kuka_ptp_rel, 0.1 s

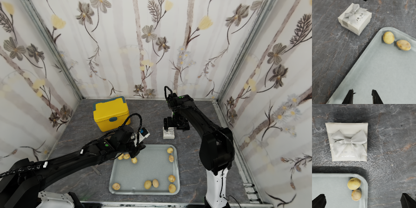R joints 20 118 107 -77 1 20, 376 -162 130, 3 0 -100, 1 -100 0, 91. L joints -40 85 50 -12 11 10, 281 22 120, 38 -58 -72, -83 -56 0, 23. Camera -44 -50 803, 68 0 -73, 1 -100 1

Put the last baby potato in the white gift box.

END
